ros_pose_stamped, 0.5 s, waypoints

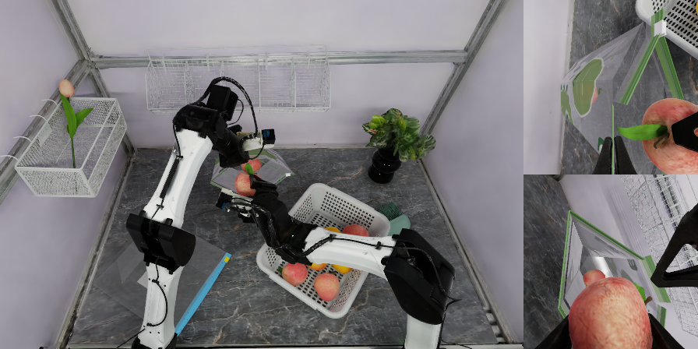R 391 91 214, 91 36 -22, 36 -40 85, 65. L 458 103 266, 37 -37 -85, -93 -10 -36, 1. Camera -113 62 872, 64 -1 -77, -1 -100 0
right_pose: {position: {x: 0.3913, y: 0.0911, z: 0.2138}, orientation: {x: 0.590, y: 0.510, z: 0.591, w: 0.206}}
right_gripper: {position: 0.0652}
left_pose: {position: {x: 0.4583, y: 0.1026, z: 0.2665}, orientation: {x: 0.691, y: -0.669, z: 0.273, w: 0.004}}
left_gripper: {position: 0.0009}

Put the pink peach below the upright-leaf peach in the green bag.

right_pose: {position: {x: 0.4334, y: 0.0972, z: 0.1700}, orientation: {x: 0.620, y: 0.537, z: 0.544, w: 0.177}}
right_gripper: {position: 0.0546}
left_pose: {position: {x: 0.4585, y: 0.1026, z: 0.2658}, orientation: {x: 0.692, y: -0.669, z: 0.270, w: 0.006}}
left_gripper: {position: 0.0000}
